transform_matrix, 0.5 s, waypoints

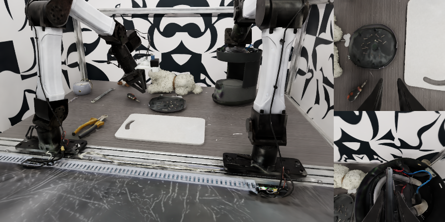R 509 -257 259, 84 4 -55, 5 -100 0, 22. L 333 103 105, 16 -44 -88, -99 -4 -16, 25. Camera -550 -138 393, 91 15 -39, 16 -99 0
right matrix: 0.547 0.048 0.836 0.509 0.028 -0.999 0.039 -0.257 0.837 0.002 -0.548 0.259; gripper: 0.022
left matrix: -0.038 -0.987 0.156 0.333 -0.895 -0.036 -0.445 0.103 0.444 -0.156 -0.882 0.105; gripper: 0.025

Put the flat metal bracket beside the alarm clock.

right matrix: 0.565 0.050 0.823 0.505 0.029 -0.999 0.041 -0.257 0.824 0.000 -0.566 0.252; gripper: 0.000
left matrix: -0.026 -0.999 -0.031 0.260 -0.441 0.039 -0.897 0.136 0.897 -0.009 -0.442 0.141; gripper: 0.030
